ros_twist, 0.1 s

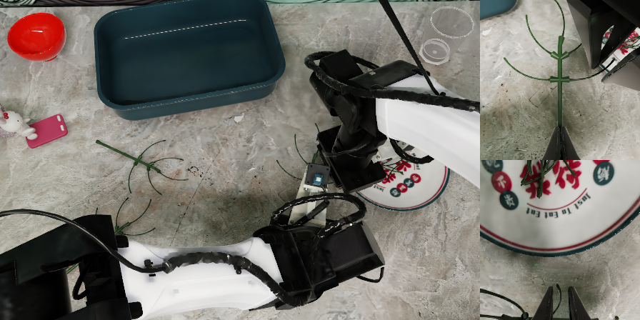R 302 -159 63, 0 0 -100, -93 -37 0, 17. L 244 -98 50, 71 -14 -69, -21 -98 -2, 4. Camera 6 -7 716, 45 2 -89, 1 -100 -1

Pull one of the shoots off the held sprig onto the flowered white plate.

right_twist: {linear: {x: -0.007, y: -0.010, z: -0.004}, angular: {x: -0.03, y: 0.03, z: -0.01}}
right_gripper: {position: 0.000}
left_twist: {linear: {x: 0.000, y: 0.000, z: 0.000}, angular: {x: 0.00, y: 0.00, z: 0.00}}
left_gripper: {position: 0.000}
